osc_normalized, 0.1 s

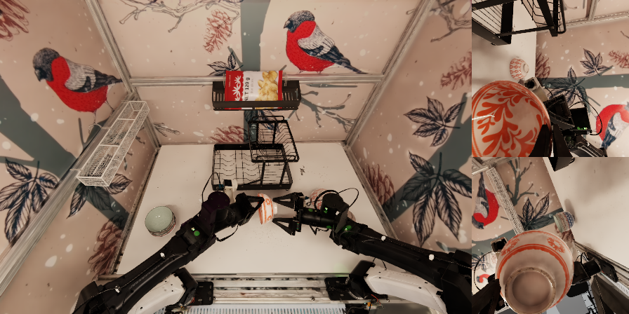R 213 -30 198, 30 94 -17, -39 -4 -92, 88. L 219 33 264, 50 -83 -24, 3 -26 97, 5. Camera -107 112 855, 66 -1 -75, -3 -100 -2

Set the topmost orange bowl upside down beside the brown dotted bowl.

[-0.002, -0.002, -0.001, -0.003, 0.006, -0.002, -0.93, 0.000, 0.000, 0.000, 0.000, 0.000, 0.000, 1.00]
